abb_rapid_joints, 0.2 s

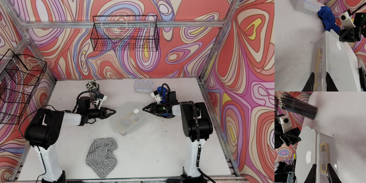R joints 6 119 63 4 -62 18, 415 -119 70, 20 91 -37, 32 -42 -85, 17. L joints -13 115 53 25 53 -16, 401 81 75, 30 -88 -36, -55 -47 69, 17. Camera -120 -67 905, 63 0 -77, -2 -100 -1
T_ROB_R: MoveAbsJ [5.6,118.6,63.1,3.9,-62.2,17.7], vmax, fine, tool0;
T_ROB_R: g_MoveTo 16.5;
T_ROB_L: MoveAbsJ [-12.7,114.8,52.9,24.7,53.2,-15.8], vmax, fine, tool0;
T_ROB_L: g_MoveTo 16.7;

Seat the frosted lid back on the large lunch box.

T_ROB_R: MoveAbsJ [5.4,118.4,63.8,2.6,-62.2,17.1], vmax, fine, tool0;
T_ROB_R: g_MoveTo 20.9;
T_ROB_L: MoveAbsJ [-13.0,115.1,53.7,24.5,53.4,-16.2], vmax, fine, tool0;
T_ROB_L: g_MoveTo 21.0;
